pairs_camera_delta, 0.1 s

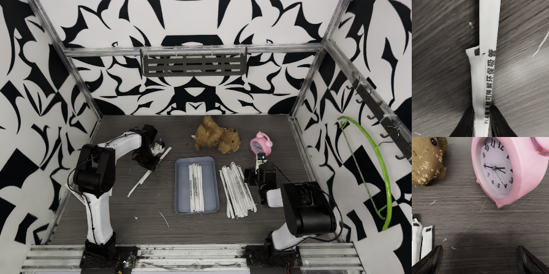R 240 157 982, 3 -26 97, 100 -2 -4, 84. L -266 152 1014, 1 63 77, 87 38 -32, 15. Camera 894, -1 -63 -78

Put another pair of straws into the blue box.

R: position x=+0 y=+0 z=+0 | L: position x=+0 y=-14 z=-23 rotation rx=-0.5 ry=-0.8 rz=-0.2 grip=-1
